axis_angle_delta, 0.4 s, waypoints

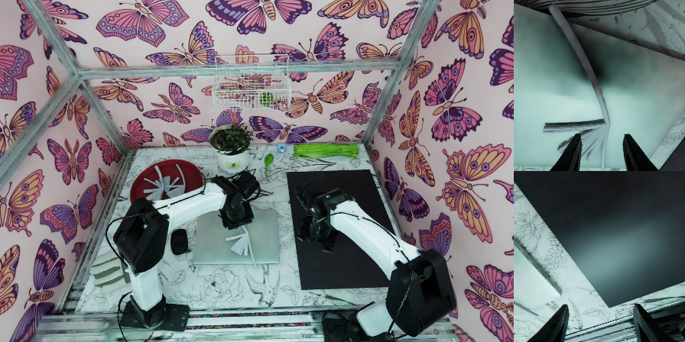R 228 -173 109, 0 1 -100, -38 -92 -1, 60. L 297 71 67, 8 -11 -99, 36 -92 14, 39. Camera -102 -29 881, 62 6 -78, 8 -100 -2

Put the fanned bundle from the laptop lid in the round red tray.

right position: -0.4 -0.2 0.0; rotation: -0.17 0.25 0.95 0.4; gripper: 6.0
left position: 1.4 -0.8 0.6; rotation: 0.60 -0.27 0.76 20.0; gripper: 4.0
